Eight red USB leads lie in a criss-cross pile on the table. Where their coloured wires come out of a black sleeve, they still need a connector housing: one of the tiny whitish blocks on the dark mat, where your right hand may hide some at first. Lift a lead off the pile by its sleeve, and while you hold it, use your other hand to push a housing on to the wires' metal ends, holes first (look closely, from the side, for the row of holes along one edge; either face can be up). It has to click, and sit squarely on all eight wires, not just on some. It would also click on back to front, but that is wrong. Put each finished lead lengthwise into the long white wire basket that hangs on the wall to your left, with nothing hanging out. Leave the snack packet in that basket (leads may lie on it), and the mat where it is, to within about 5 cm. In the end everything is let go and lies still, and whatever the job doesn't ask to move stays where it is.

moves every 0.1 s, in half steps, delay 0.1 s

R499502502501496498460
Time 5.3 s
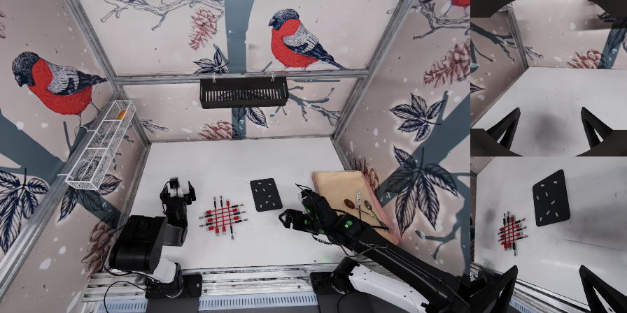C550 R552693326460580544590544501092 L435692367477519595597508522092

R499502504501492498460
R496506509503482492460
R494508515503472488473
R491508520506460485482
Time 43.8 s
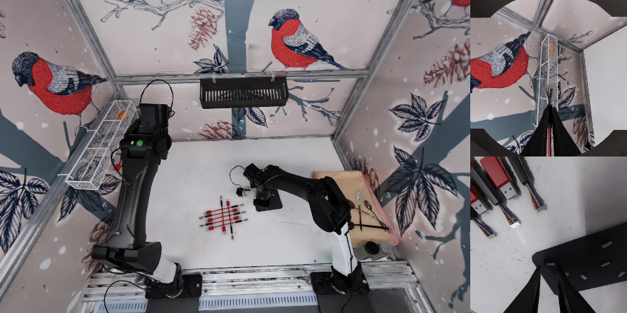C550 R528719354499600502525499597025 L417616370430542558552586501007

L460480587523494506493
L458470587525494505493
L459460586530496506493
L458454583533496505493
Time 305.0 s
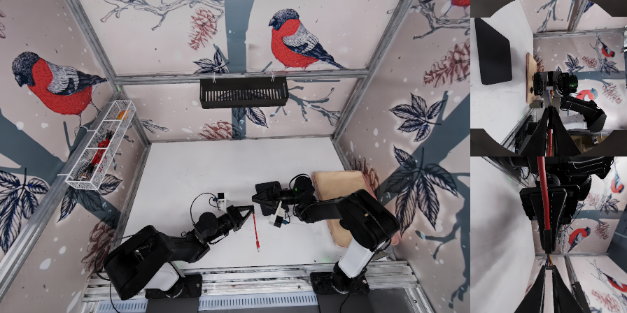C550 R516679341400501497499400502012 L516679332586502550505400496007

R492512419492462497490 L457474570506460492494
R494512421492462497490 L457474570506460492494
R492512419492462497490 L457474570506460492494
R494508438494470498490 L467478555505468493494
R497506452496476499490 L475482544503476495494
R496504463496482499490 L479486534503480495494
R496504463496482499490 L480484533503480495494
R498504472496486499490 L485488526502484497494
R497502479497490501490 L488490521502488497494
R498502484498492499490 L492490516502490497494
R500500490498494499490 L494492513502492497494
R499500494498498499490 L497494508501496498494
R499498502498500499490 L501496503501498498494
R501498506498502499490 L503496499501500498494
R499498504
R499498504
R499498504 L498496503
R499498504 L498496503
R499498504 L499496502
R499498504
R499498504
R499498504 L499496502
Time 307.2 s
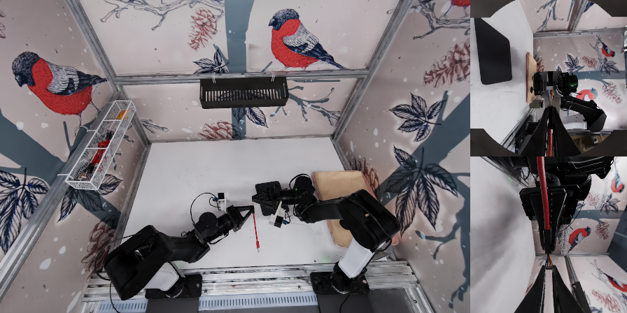C550 R516679341400501497499400503012 L516679332586502550505400496007

R499498504
R499498504
R499498504
hold
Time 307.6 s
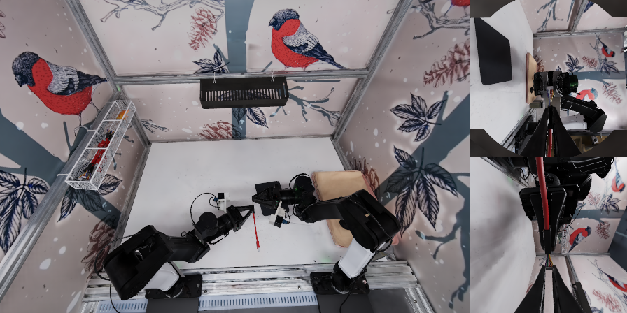C550 R516679341400502497498400503012 L516679332586502550505400496007

hold
hold
hold
R501500503502502501515
R501500503502502501515
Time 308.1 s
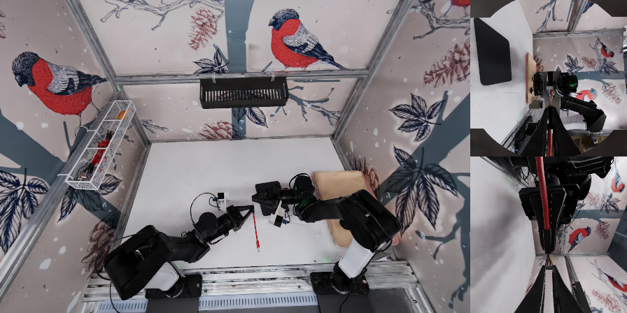C550 R516678341400501497498400503012 L516678332586502551504400496007

R502500501502500501512
L501508498
L502510497
L502510497
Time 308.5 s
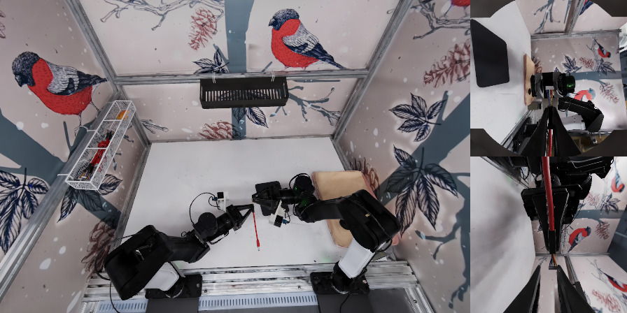C550 R516678341400501497499400503025 L515677332586499552503400494007

L502510497
L501510498
R512504501 L501510498
R524506500 L501508498
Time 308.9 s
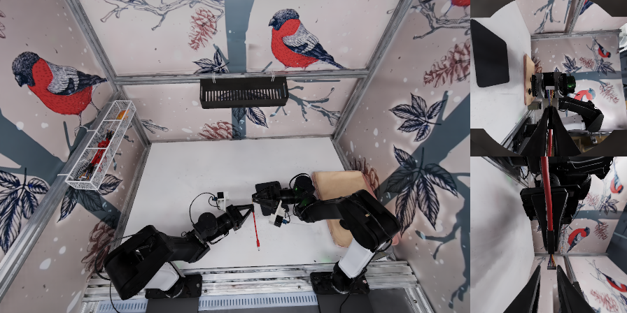C550 R516678341400501497499400502025 L516677332586500552503400494007

R547508498 L497504505497500505494
R565508496 L492502509497498508494
R562502491 L478488521500496517494
R549492488 L467470534506492523494
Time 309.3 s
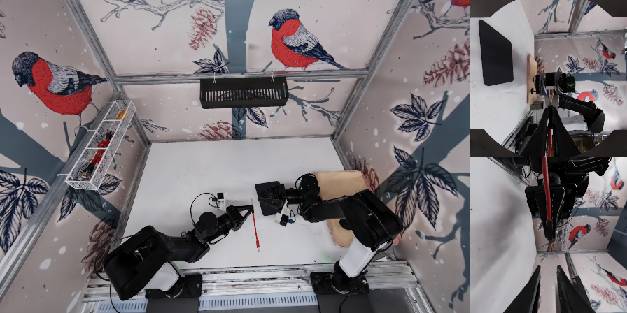C550 R524680343400501499499400504025 L515679333585504552506400497007

R527488485503494502500 L457458548509490533493
R513490485503494502500 L453470551506490541494
R505494486 L446490551499490550494
R503494488 L444500547497490554493
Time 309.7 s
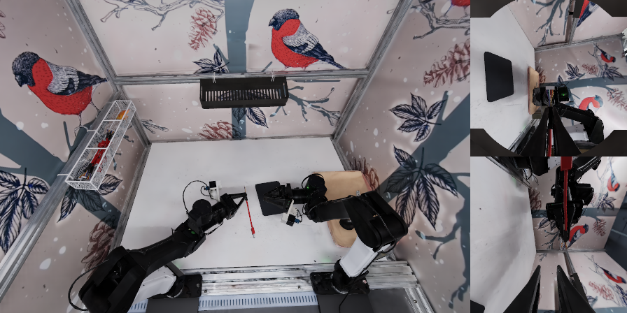C550 R528679343400501498499400503025 L508669342580508560517402491007

R502496489 L442500543496492555493
R503498492 L440494542497492554493
R502496494 L439488540497492554494
R502496497 L435484538498492552493
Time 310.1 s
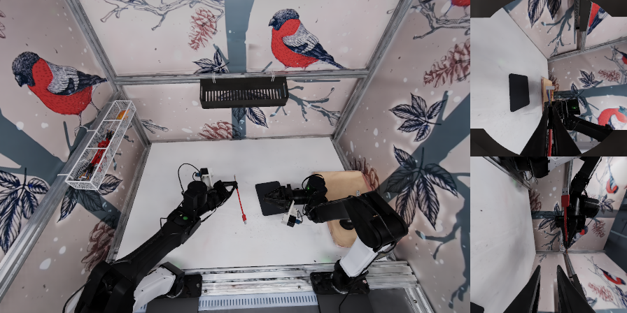C550 R528679342400500497500400503025 L499665352570526566540409493007

R501496498 L434482540498490552494
L430488542497488554493
L429492541497488554493
L426488541497486554493
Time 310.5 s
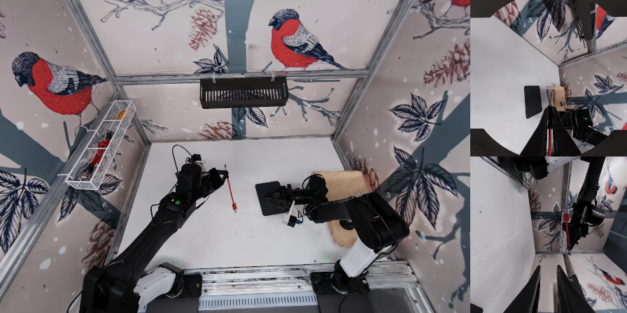C550 R528679341400500497500400503025 L490658360559539571559420494007

L423484542497486554493
L420478542498486552494
L419478541498486552494
L416478537497486554494
